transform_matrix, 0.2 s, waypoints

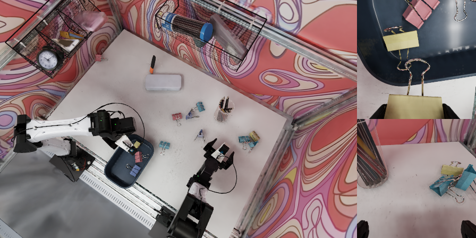R 408 -309 72, 93 -12 -34, -13 -99 1, 94. L 181 112 122, -1 -1 -100, -99 17 1, 50. Camera 156 -215 1037, 26 16 -95, 53 -85 0
right matrix: 0.339 -0.128 0.932 0.408 -0.039 -0.992 -0.122 -0.309 0.940 0.006 -0.341 0.072; gripper: 0.094
left matrix: -0.171 -0.985 -0.012 0.181 -0.985 0.171 -0.006 0.112 0.008 0.011 -1.000 0.122; gripper: 0.050

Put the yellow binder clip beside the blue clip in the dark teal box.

right matrix: 0.339 -0.128 0.932 0.408 -0.039 -0.992 -0.122 -0.309 0.940 0.005 -0.341 0.072
left matrix: -0.067 -0.998 -0.005 0.147 -0.998 0.067 -0.016 0.092 0.017 0.004 -1.000 0.131; gripper: 0.009
